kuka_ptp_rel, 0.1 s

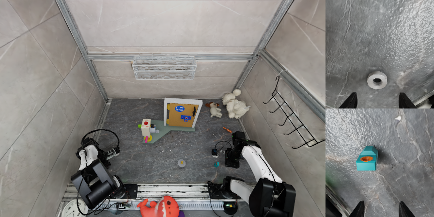R joints -12 63 37 -63 0 -83, 147 -340 69, 0 -1 -100, 94 -33 1, 44. L joints 40 73 37 -54 -1 92, 140 419 44, 0 0 -100, -79 -62 0, 51. Camera -120 63 901, 64 0 -77, 0 -100 0

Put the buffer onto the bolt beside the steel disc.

R: GRIP(44.0)
L: PTP_REL {A1 0.24, A2 0.36, A3 -0.67, A4 1.06, A5 0.01, A6 0.26}
L: GRIP(50.1)
